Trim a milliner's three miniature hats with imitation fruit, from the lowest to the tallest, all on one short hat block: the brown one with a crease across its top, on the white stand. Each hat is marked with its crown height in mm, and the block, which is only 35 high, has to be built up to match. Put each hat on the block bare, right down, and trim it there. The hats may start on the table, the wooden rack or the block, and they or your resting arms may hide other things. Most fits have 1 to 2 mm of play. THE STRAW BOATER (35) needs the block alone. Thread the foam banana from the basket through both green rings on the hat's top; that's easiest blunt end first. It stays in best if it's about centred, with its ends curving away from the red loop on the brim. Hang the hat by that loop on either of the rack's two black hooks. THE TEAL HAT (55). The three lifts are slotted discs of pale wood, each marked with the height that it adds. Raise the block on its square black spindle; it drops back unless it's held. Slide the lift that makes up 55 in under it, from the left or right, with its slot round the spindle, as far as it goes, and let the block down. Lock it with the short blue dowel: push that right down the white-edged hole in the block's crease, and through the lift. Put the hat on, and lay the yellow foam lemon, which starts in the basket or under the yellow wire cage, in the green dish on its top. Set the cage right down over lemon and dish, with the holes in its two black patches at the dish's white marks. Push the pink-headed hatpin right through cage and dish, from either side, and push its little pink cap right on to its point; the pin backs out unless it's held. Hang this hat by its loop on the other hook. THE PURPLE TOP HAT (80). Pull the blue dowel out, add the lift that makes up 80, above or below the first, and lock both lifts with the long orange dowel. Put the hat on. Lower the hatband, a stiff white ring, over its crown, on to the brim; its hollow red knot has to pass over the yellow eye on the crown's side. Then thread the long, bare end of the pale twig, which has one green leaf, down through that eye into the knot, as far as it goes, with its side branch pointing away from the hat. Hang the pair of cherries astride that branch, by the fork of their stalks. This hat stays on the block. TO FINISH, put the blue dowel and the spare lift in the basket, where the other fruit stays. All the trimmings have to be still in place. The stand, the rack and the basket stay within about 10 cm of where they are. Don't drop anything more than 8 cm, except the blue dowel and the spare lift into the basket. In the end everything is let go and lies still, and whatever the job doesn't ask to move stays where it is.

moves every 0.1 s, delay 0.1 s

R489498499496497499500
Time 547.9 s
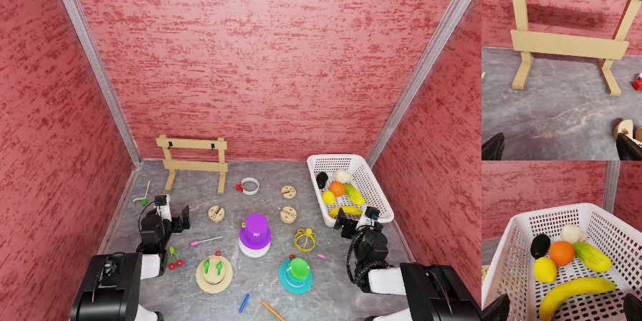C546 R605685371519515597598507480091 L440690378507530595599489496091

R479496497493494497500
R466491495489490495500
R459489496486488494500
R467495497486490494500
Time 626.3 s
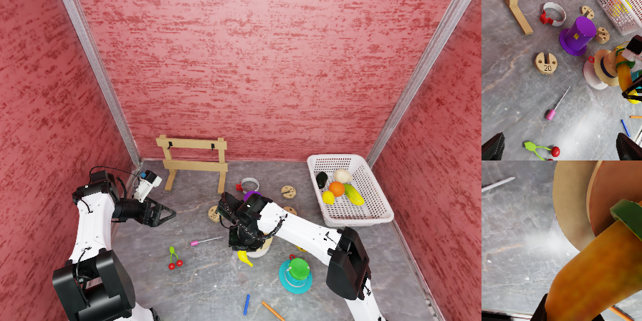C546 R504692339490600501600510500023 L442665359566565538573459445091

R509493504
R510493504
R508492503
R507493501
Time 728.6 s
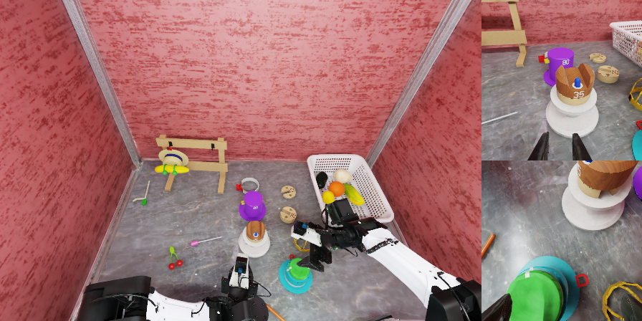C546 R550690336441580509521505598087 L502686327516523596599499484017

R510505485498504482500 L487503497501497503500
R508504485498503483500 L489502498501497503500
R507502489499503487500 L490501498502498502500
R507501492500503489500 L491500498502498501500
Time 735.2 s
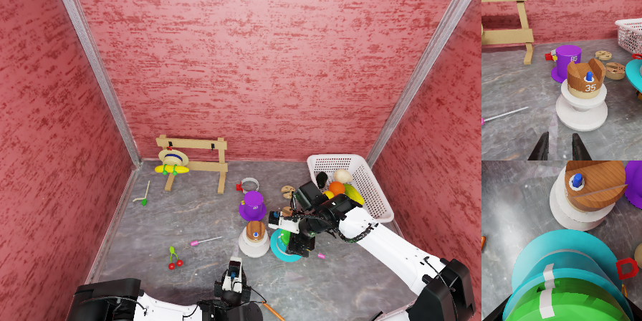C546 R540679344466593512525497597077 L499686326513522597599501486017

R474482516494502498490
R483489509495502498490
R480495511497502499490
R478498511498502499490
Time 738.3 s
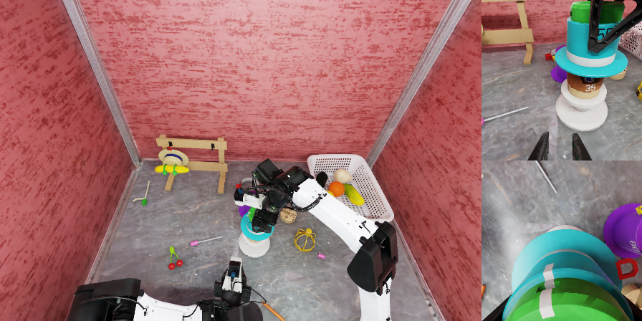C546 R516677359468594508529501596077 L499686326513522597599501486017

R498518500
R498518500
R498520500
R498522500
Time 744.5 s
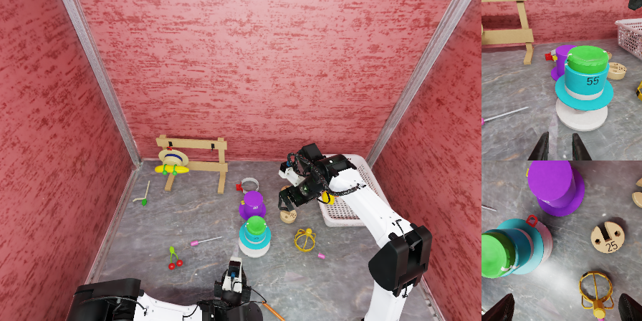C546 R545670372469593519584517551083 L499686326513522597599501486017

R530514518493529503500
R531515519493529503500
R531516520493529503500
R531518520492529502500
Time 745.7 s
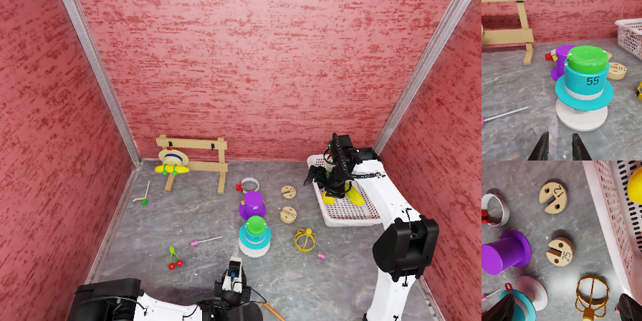C546 R572673388477593528590532469083 L499686326513522597599501486017

R535523519490530501500
R535524518490530501500
R536525517489530501500
R536530516489530501500
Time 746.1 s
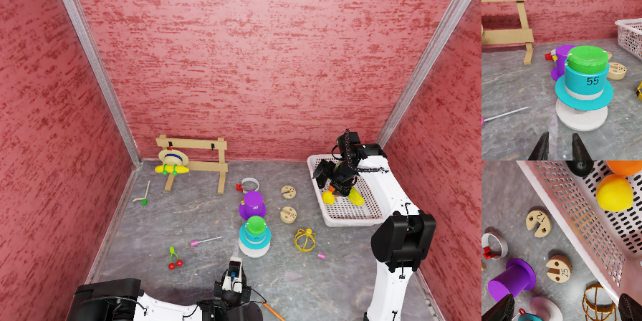C546 R581674394481594529576533444083 L499686326513522597599501486017

R537535516489530501500
R534541513489528501500
R529542512490524500500
R525540510491520500500
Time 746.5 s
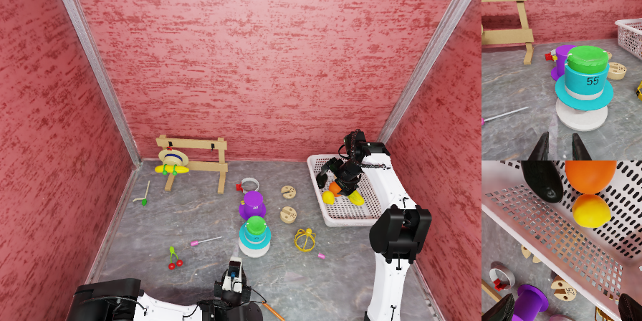C546 R590679399484595527557531424083 L499686326513522597599501486017

R520534511494516499500
R518530510495513498500
R516527509496511498500
R515527508496509498500
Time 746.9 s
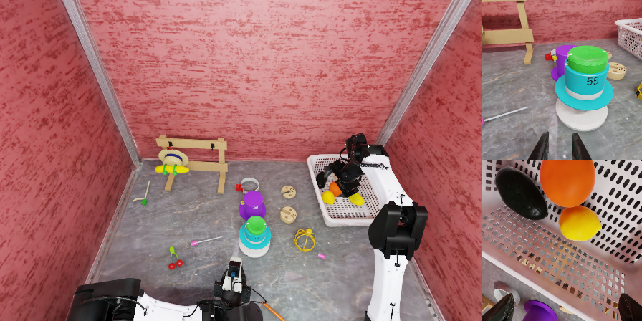C546 R593685400486596525544528415083 L499686326513522597599501486017

R515527507496508497500
R515528506496507497500
R515528506495507497500
R515529505495507497500
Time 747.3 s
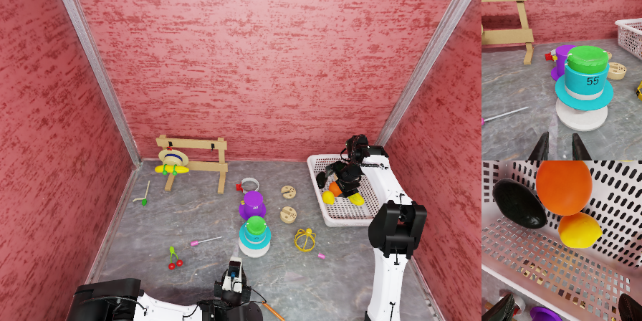C546 R595687402486596525539529413083 L499686326513522597599501486017

R513528504495506497500
R512525502495504497500
R510523501496503497500
R510523501495503497500
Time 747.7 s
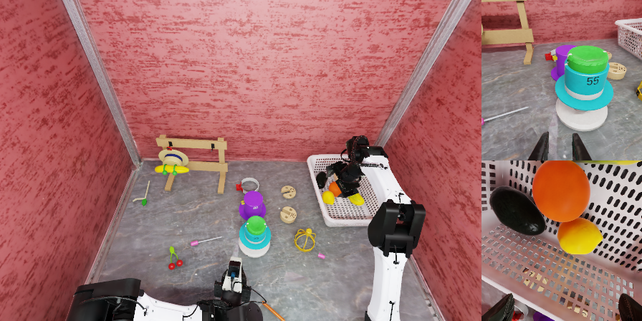C546 R596688403487596525536528411083 L499686326513522597599501486017

R510523501495503497500
R510523500495502497500
R509520499496502497500
R506511500498501497500
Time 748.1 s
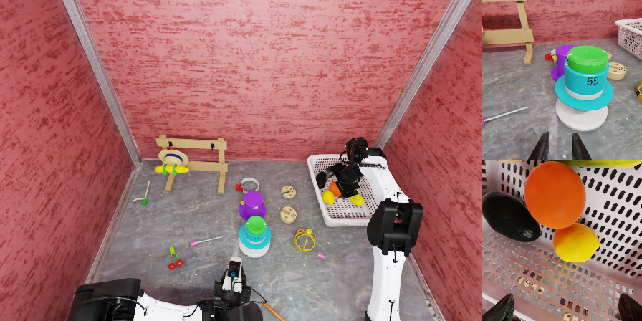C546 R597692403488597523535526410083 L499686326513522597599501486017

R502504499
R500502499
R499503498
R498502498
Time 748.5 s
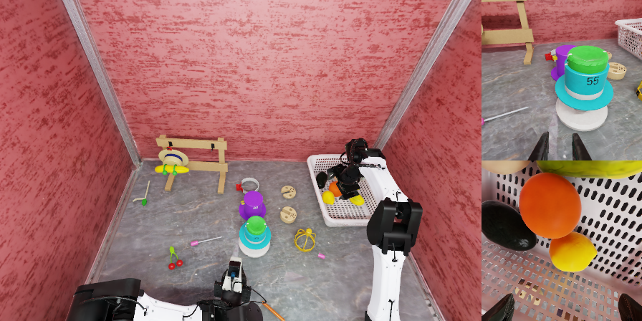C546 R599693403491597523535524410083 L499686326513522597599501486017

R498502498
R498500499
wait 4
R500510501500501501500
R500520503
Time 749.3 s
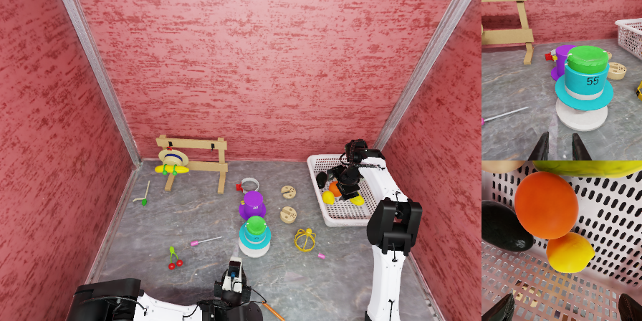C546 R599695403491597522535523409083 L499686326513522597599501486017

R499529505
R499529509502501500500
R499526510
R499523510
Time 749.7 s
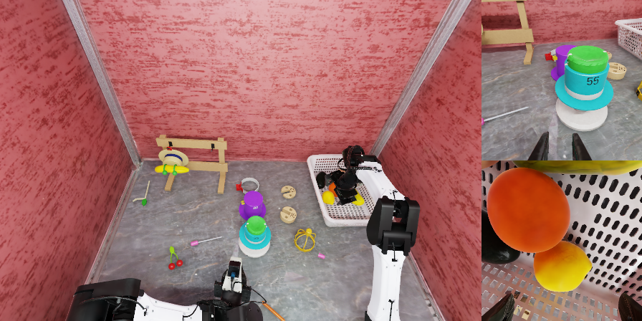C546 R599703402491598520534522409083 L499686326513522597599501486017

R500519510
R500516509
R499515507
R499513505
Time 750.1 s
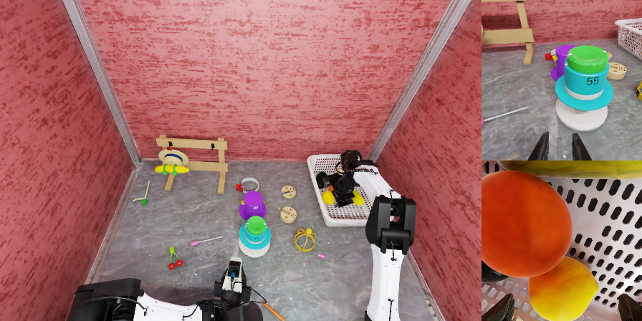C546 R599708404491597522533523409083 L499686326513522597599501486017

R499512504
R498512504
R498513503
R498512503
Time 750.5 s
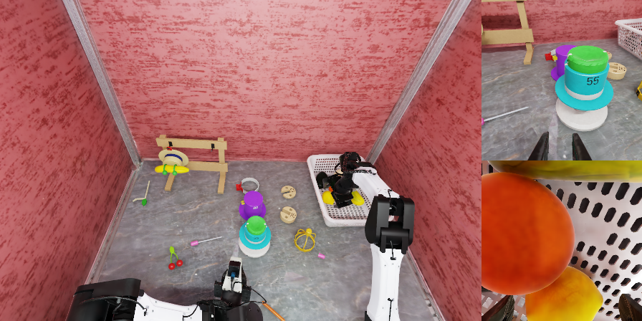C546 R599711405491597522533524409083 L499686326513522597599501486017

R498509502
R498506502
R498505501
R498505501
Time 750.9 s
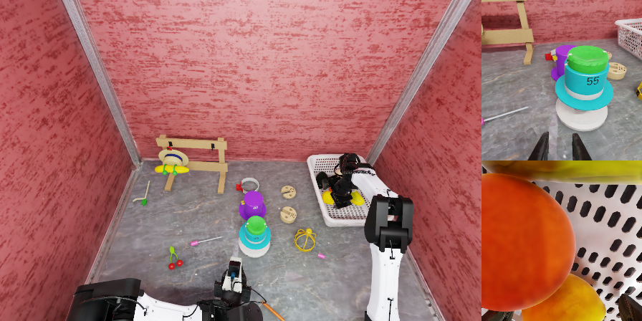C546 R599713405491597523533524409083 L499686326513522597599501486017

R498504500
R498503500
R498501500
hold
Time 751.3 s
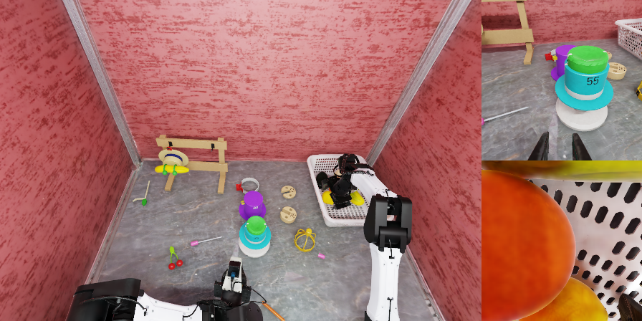C546 R599714406491597522533524409083 L499686326513522597599501486017

hold
hold
hold
R500500500500501500461
R500500500500501500461
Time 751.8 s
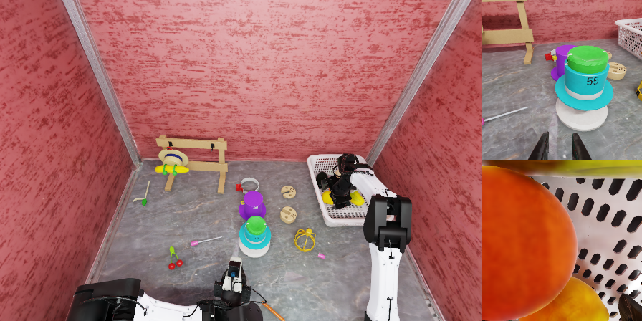C546 R599714406491597522533524409074 L499686326513522597599501486017

R500500500500500500479
R500500500500500500490
R500500500500500500490
R500500500500500500490
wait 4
R500487500
R500474499
R500458500502500500490
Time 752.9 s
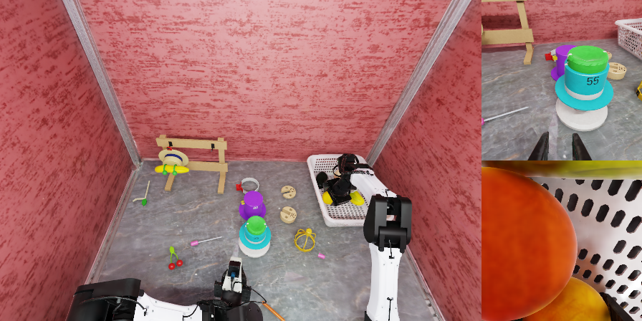C546 R599713405491597522533523408056 L499686326513522597599501486017

R500446501
R500439500503500500490
R500433498503500500490
R496436493503498500490
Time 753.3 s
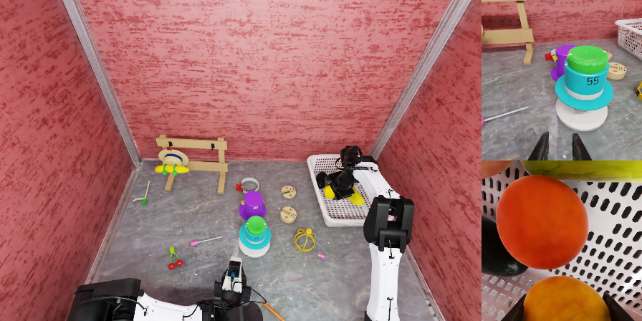C546 R599702407491597523533525409056 L499686326513522597599501486017

R492443487502495499490
R481455480500489497490
R471457477501484495490
R464455476504479494490
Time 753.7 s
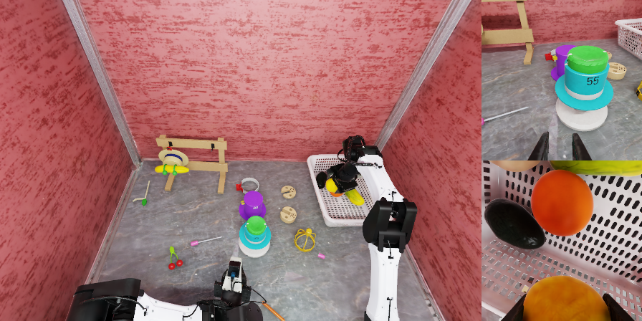C546 R596692405491597522537524410056 L499686326513522597599501486017

R463453476506477494490
R474460480505481494490
R476464481505481494490
R475468480504480493490
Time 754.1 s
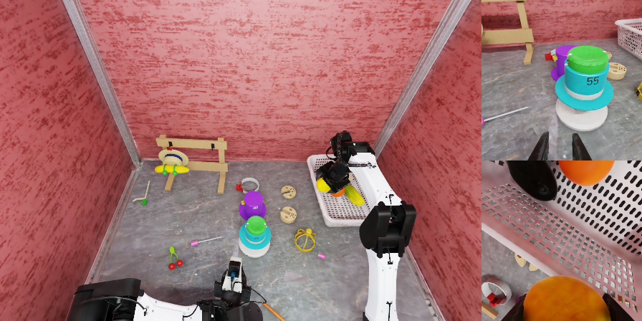C546 R584683400491597522556523420056 L499686326513522597599501486017

R478470482504483494490
R473467480505481495490
R472467478505480494490
R477469479505483495490
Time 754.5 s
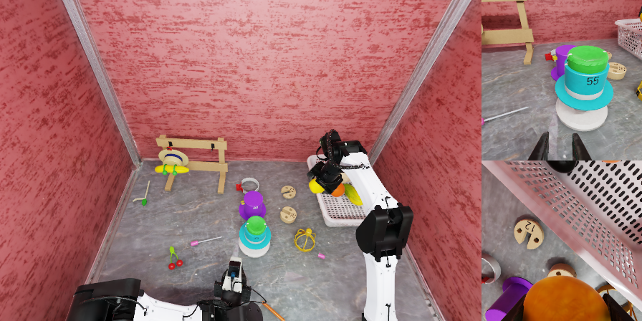C546 R574680395492597521571521432056 L499686326513522597599501486017

R473471477505482495490
R472474476505481495490
R475476478505483495490
R472477477505482495490
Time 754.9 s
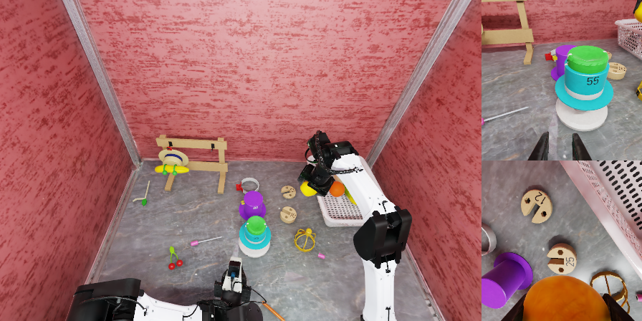C546 R564676389493597521583518447056 L499686326513522597599501486017

R471478476506482495490
R472479476506483495490
R470480476507482496490
R469480479508482497490
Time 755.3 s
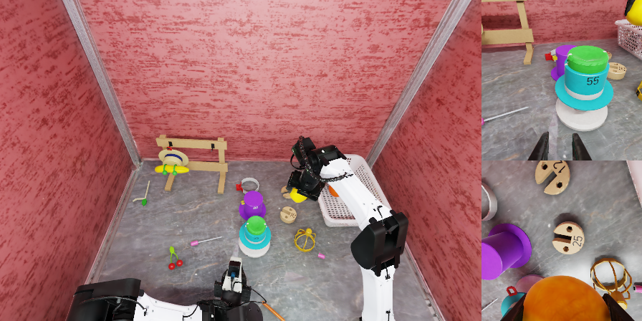C546 R553675382495598521592513463056 L499686326513522597599501486017

R470482480507483497490
R468482480508483497490
R467483479508482497490
R469483479508483497490
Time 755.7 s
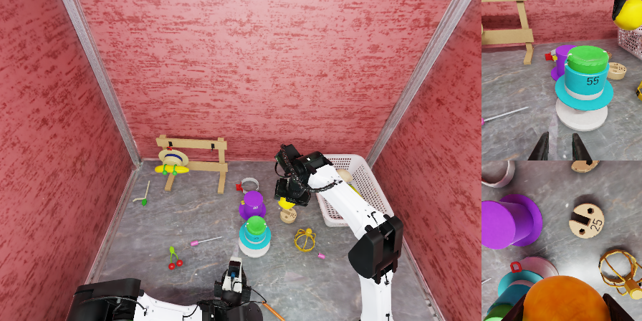C546 R542675375495598521598509481056 L499686326513522597599501486017

R468481480508483498490
R468481480508483498490
R469481480507483498490
R468482480507483498490
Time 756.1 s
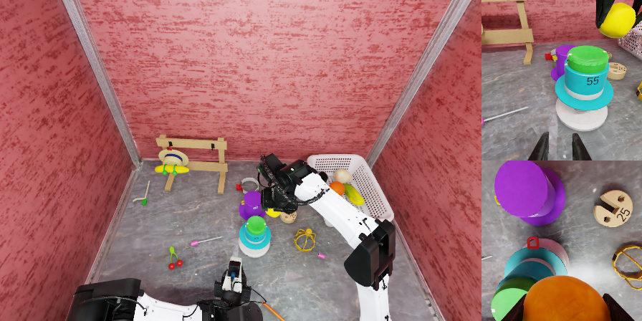C546 R530675367495597523600505500056 L499686326513522597599501486017

R470482482507483498490
R475483486506486498490
R481489490505489498490
R486495493504491498490
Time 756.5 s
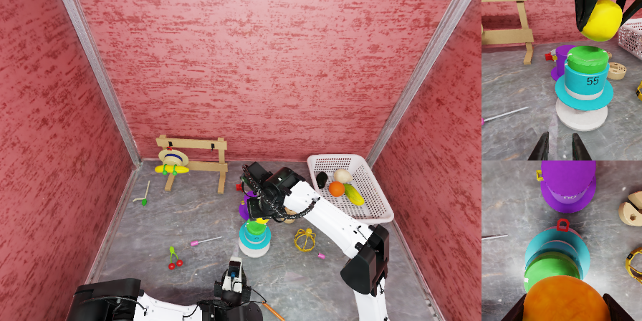C546 R519673360493596527599502517056 L499686326513522597599501486017

R492504497503494498490
R495508500502496499490
R498510502502498500490
R499507503
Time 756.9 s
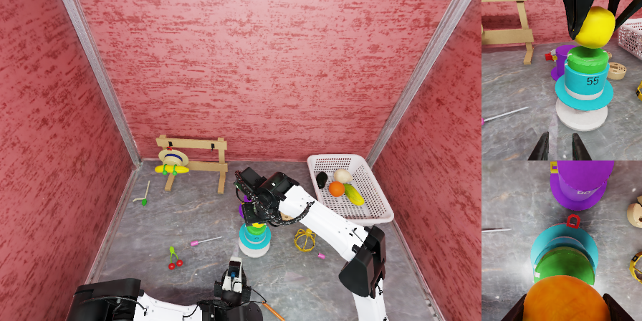C546 R517676358494596527597500522056 L499686326513522597599501486017

R498503504503498502490
R497499504503498502490
R498497504504499503490
R499499502503499502490
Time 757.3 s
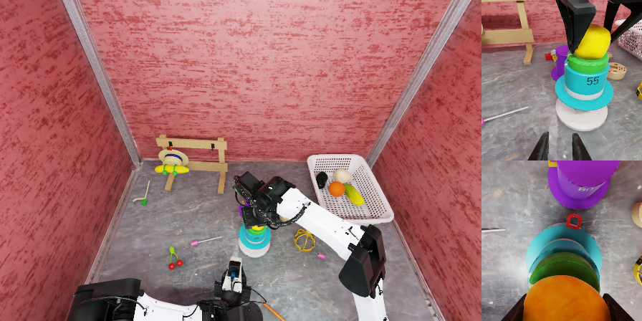C546 R516680359495596527597499523056 L499686326513522597599501486017

R500498501503499502490
R500497501
R500496501
R500496501
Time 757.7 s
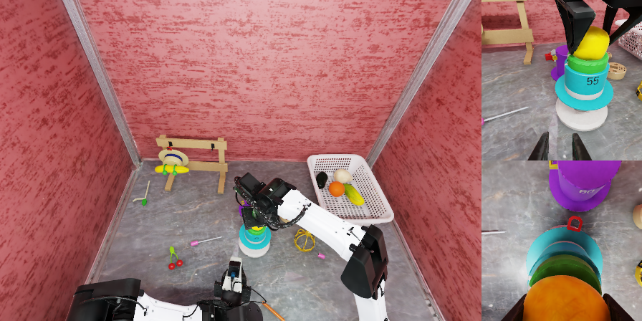C546 R516681359494596528597500523056 L499686326513522597599501486017

R500496501
R500496501
R500496501
R500496501
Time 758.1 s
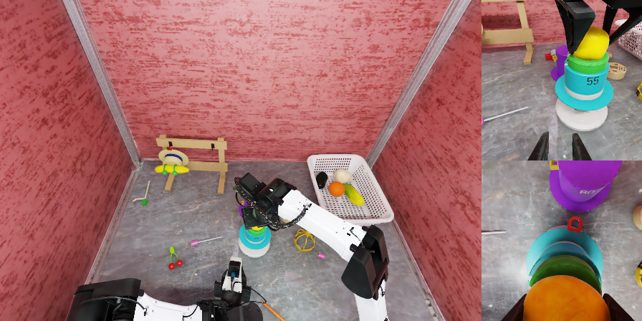C546 R516681359494596528597500523056 L499686326513522597599501486017

R500496501
R500496500
R500497500
R500497500
R500497500
R500497500
R500497500
R501498500
R500498500
R500498500
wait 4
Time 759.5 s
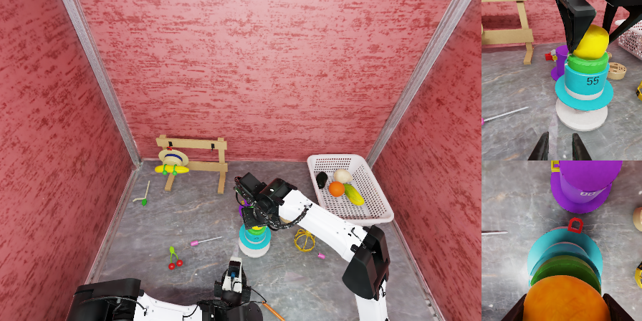C546 R516680359493595529597500524056 L499686326513522597599501486017

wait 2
R500499500500500500520
R500499500500500500520
R500499500500500500514
hold
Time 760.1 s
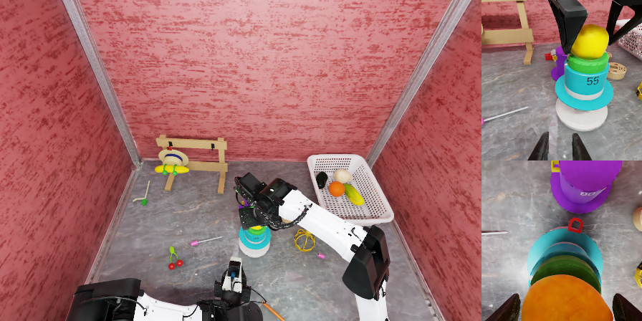C546 R516680359493595529597500524074 L499686326513522597599501486017

hold
hold
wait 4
R501487497
R502473494501500501500
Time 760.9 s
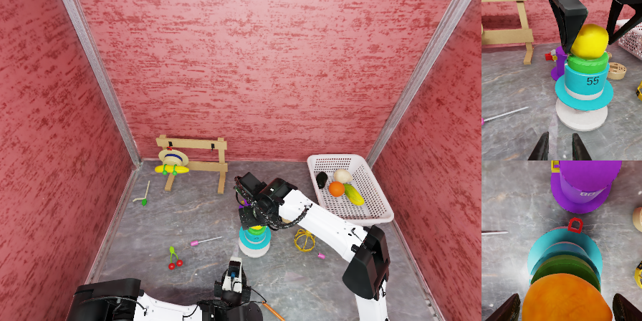C546 R516679359493595529597500524074 L499686326513522597599501486017

R503465492502500502500
R506465489
R515475489500500500500
R522483490
